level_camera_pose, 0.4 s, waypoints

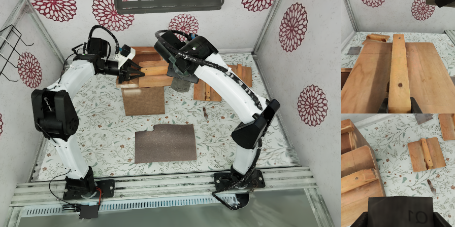R 42 544 520, 7 78 62, 96 12 -26, 64. L -133 612 585, 95 30 8, 8 1 -100, 19. Camera 861, -2 85 53, 100 2 0
R511636380507578562596512474064 L467653396595530508508501400019

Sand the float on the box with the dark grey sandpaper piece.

R511636380507578562596512474057 L468656393595530504506493400000
